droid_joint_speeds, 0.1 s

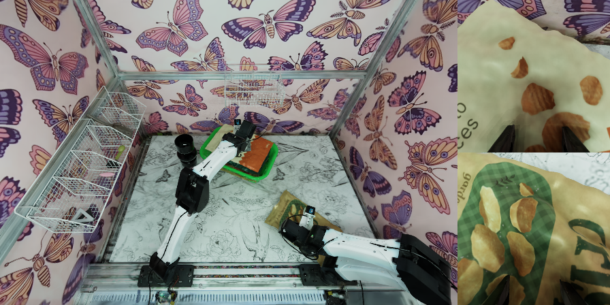R joints 55 63 17 -34 38 73, 170 -241 19, 58 -24 -78, -37 -93 1, 45. L joints -34 137 131 -46 -22 -30, 536 17 153, 68 -2 -74, 4 -100 6, 41. Camera -118 67 883, 64 0 -77, 0 -100 0

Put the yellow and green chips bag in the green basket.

[0.00, 0.00, 0.00, 0.00, 0.00, 0.00, 0.55, -0.01, 0.52, 0.59, -0.34, 0.02, 0.00, 0.59]
